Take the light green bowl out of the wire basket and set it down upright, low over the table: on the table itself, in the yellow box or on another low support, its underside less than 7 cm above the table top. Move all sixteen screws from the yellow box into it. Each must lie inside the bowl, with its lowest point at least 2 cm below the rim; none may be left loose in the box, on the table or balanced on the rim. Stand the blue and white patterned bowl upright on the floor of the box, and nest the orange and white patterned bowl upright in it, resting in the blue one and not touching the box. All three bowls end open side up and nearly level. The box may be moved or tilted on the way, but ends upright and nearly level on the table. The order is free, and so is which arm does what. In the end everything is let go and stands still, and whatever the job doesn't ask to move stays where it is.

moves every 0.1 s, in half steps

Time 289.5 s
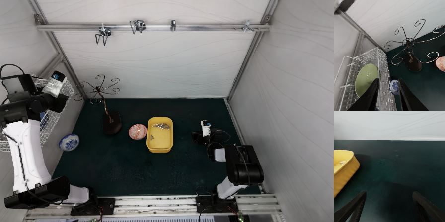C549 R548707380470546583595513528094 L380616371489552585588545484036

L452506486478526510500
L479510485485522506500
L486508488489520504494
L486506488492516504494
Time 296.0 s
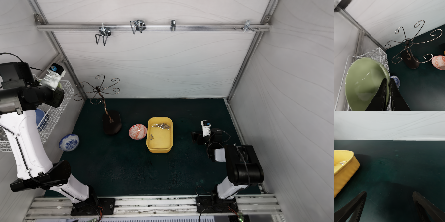C549 R548707380470546583595513528094 L385610369488557581589543484006

L566442456522498511495
L559452458522496511495
L553462461522494508495
L549470463520492507495
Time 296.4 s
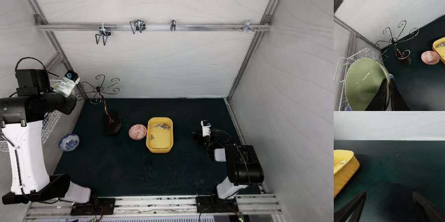C549 R548707380470546583595513528094 L399612362491560579587544477006

L547470469525490505495
L543474471526488503495
L540478474526486501495
L538476480528486498495
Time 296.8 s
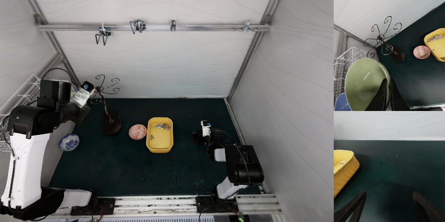C549 R548707380470546583595513528094 L411619355491564577584546471006

L537478484529484496495
L536482486528484495495
L536486486526482493495
L534490487526482491495
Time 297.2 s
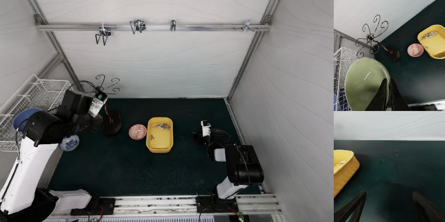C549 R548707380470546583595513528094 L422626350491565576582548469006

L533496486523482488495
L533502486522482487495
L534504484522482487495
L534506484519482487495
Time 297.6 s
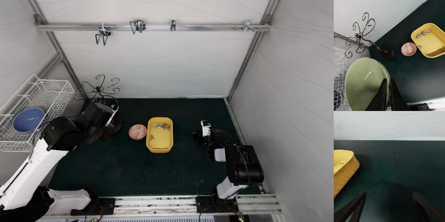C549 R548707380470546583595513528094 L432634345492566575582547468006

L534510484517482489495
L536512486516482487495
L539518488513484490495
L543524489513484490495
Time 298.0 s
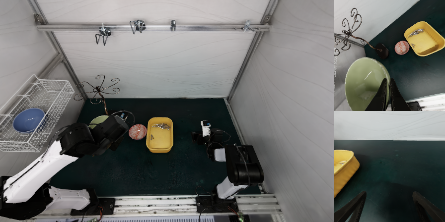C549 R548707380470546583595513528094 L440641339492567573583545467006

L546526489513486490495
L545524490513486490495
L546524492512486489495
L549524492511486491495
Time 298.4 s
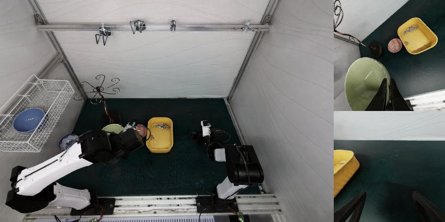C549 R548707380470546583595513528094 L450650334492570571584543467006

L549526492511488491495
L550528490511490491495
L552530488511492491495
L556528490511492491495
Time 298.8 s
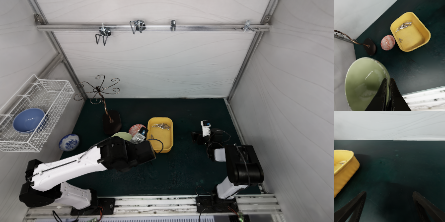C549 R548707380470546583595513528094 L458659330491572569584543466006

L560530491509492489495
L563534490507494488495
L562534489507494488495
L563536485505496488495
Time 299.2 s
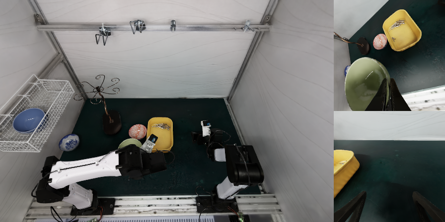C549 R548707380470546583595513528094 L468668326492573568584541466006

L567540483503496487495
L565540484502496488495
L567542483502496488495
L567542483501498490495
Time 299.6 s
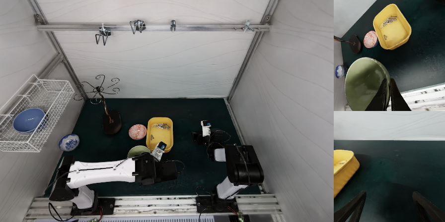C549 R548707380470546583595513528094 L477677321492575565585540465006

L565536482502498488495
L550518490503498487495
L546508495503498487495
L544500498503498487495
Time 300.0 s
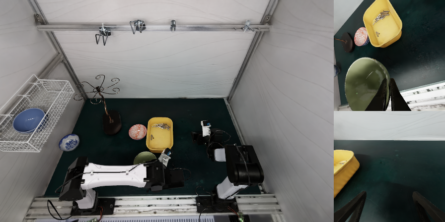C549 R548707380470546583595513528094 L483685318492577563585538464006

L543500499505498488495
L541500498505498488495
L535496498505498488495
L533490501506500490495
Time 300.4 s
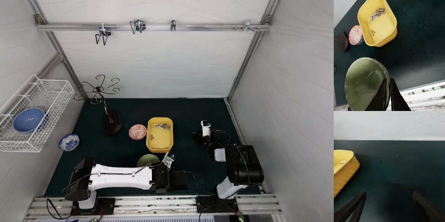C549 R548707380470546583595513528094 L487688316493578562585537463006

L531488503506500490495
L531488503505500491495
L531488503505500491495
L529488503505500491495
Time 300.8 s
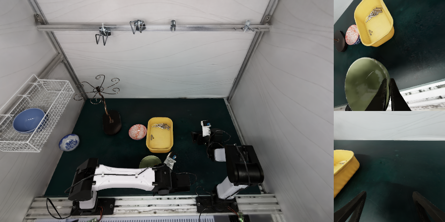C549 R548707380470546583595513528094 L489690315494579561585536463006

L523486504506500492495
L519482505506498492495
L516480509506498492495
L516478509506498492495
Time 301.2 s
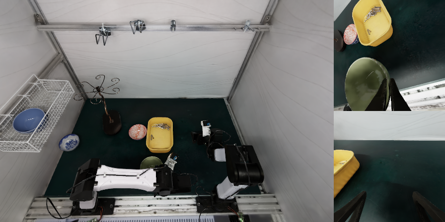C549 R548707380470546583595513528094 L490691315494579561586536463006

L515478510508500494495
L515478510508500494495
L511480509507500495495
L505486509507500498495
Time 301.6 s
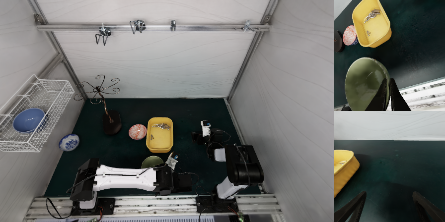C549 R548707380470546583595513528094 L492689315496579561587533463006

L501492508507500498495
L499494507
L498496506
hold
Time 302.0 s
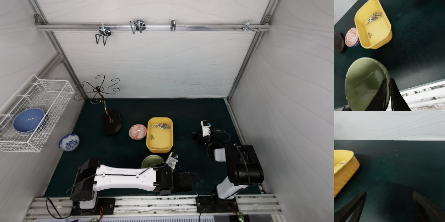C549 R548707380470546583595513528094 L492688316496577563587534464006

hold
hold
hold
hold
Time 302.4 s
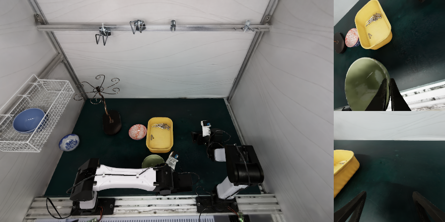C549 R548707380470546583595513528094 L493688316497577564587534464006

L496502499
hold
hold
L498496499
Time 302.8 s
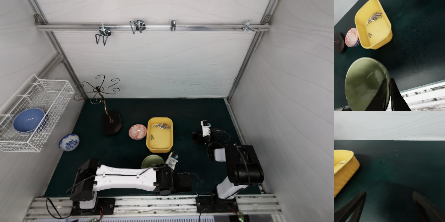C549 R548707380470546583595513528094 L492689316496577564587534464006

L500496500
L500496500
L499510502499500502495
L497524503497498503495
L498552506498498506495
L500576506498498506495
L502586504498498506495
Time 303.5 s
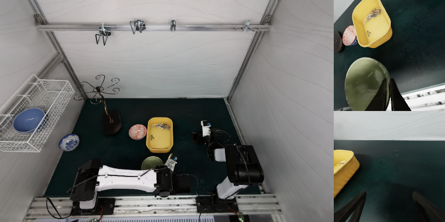C549 R548707380470546583595513528094 L491695316495577564586535464006

L506598505496498505495
L509604505
L509580505
L509560505
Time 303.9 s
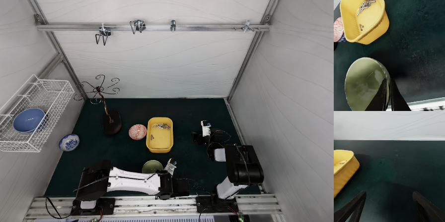C549 R548707380470546583595513528094 L491706316494577563586537464006

L510544503
L506534505
L500532503
L497528503498500506520
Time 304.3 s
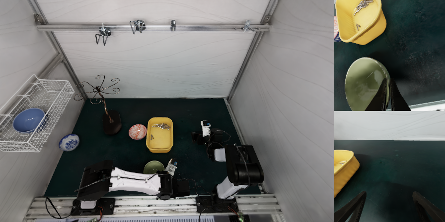C549 R548707380470546583595513528094 L492708316496577564587534464008

L496526502496500507520
L495526503496498507515
L494528500496498507500
L494526500495498506500
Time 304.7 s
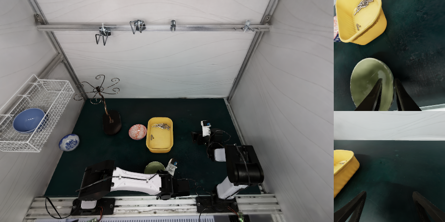C549 R548707380470546583595513528094 L492709317494577564586536464024

L497520497496500505500
L500492494
L501468490
L503438484
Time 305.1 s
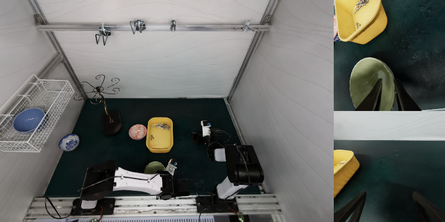C549 R548707380470546583595513528094 L491710317492577564585538465024

L505410481
L504404480
L483398483498496496500
L462396486498492496500
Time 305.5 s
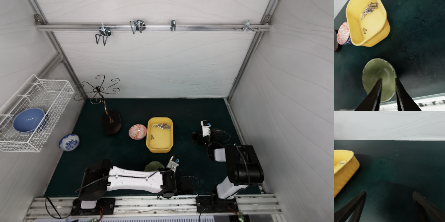C549 R548707380470546583595513528094 L492699317491577564585539465024

L461412491498492496500
L445436503500488494500
L429460516500482494500
L415476523501480496500
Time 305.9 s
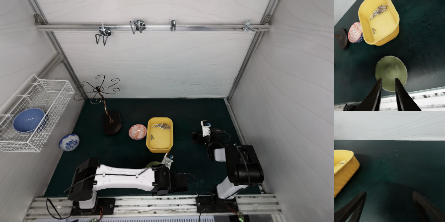C549 R548707380470546583595513528094 L484692317489577563587538470024

L407484529501476496505
L410486532502478494505
L417486530504478493500
L420486532503478490500
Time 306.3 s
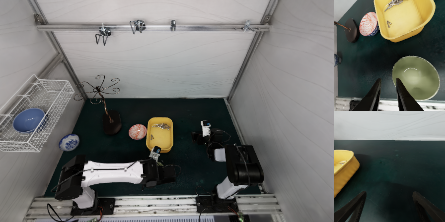C549 R548707380470546583595513528094 L469692323480576561590540480029

L423486532506480490500
L425488533507480488500
L425486533507480488500
L427486538509482489500
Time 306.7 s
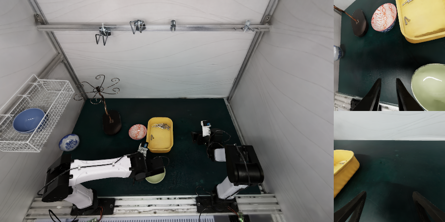C549 R548707380470546583595513528094 L455693328474576559592538492029

L427488538509484492500
L427490538508484494506
L428490539508484494506
L429490537508486494500
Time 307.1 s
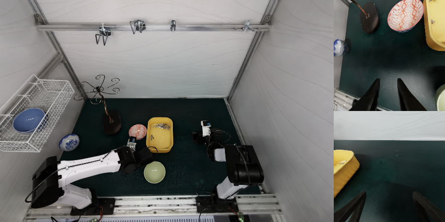C549 R548707380470546583595513528094 L442694334468576557593536504034

L429490537509486495500
L428490539509486495500
L431490539509486495500
L430490540509488495500
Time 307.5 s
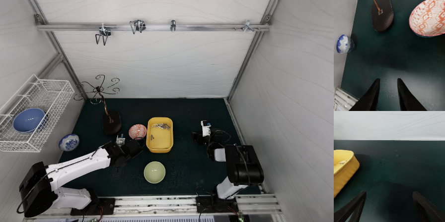C549 R548707380470546583595513528094 L428694339462575554592536516034

L431490541509488495500
L434490541509488495500
R487490502497502500494 L436492542509490495506
R476480506494506500494 L436494542511490493506
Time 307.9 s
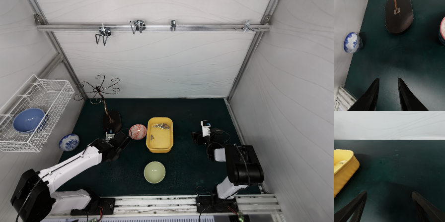C549 R547708380470548583595513527090 L414695345455574550589536527038

R468470510492508501500 L438494542509490492500
R457448516490512499489 L450492541511494491500
R450440518486518501489 L461492540511496491500
R447444516482522500495 L468492538511498491500
